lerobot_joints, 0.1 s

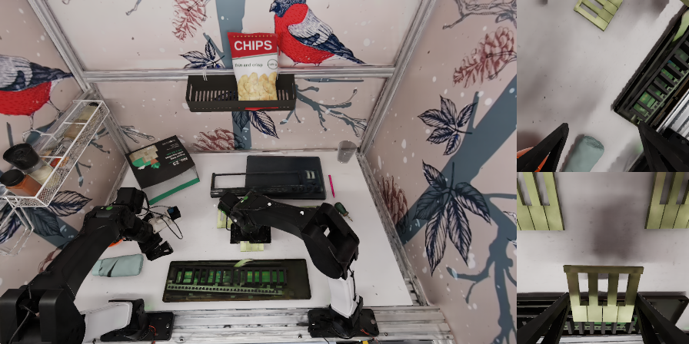R joints 51 111 82 -59 5 50, 247 -34 64, 9 -3 -100, -1 -100 3, 80. L joints -1 70 50 -58 17 53, 228 255 115, 18 -28 -94, -82 -57 1, 89. Camera -131 -52 874, 65 -1 -76, -2 -100 0
{"right_j1.pos": 50.8, "right_j2.pos": 110.5, "right_j3.pos": 81.9, "right_j4.pos": -58.9, "right_j5.pos": 5.1, "right_j6.pos": 49.9, "right_grip.pos": 89, "left_j1.pos": -0.7, "left_j2.pos": 69.7, "left_j3.pos": 50.2, "left_j4.pos": -58.2, "left_j5.pos": 17.2, "left_j6.pos": 52.7, "left_grip.pos": 99}

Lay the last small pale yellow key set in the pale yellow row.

{"right_j1.pos": 46.4, "right_j2.pos": 114.8, "right_j3.pos": 89.8, "right_j4.pos": -59.1, "right_j5.pos": 5.0, "right_j6.pos": 43.2, "right_grip.pos": 81, "left_j1.pos": -0.7, "left_j2.pos": 69.7, "left_j3.pos": 50.2, "left_j4.pos": -58.2, "left_j5.pos": 17.2, "left_j6.pos": 52.7, "left_grip.pos": 100}
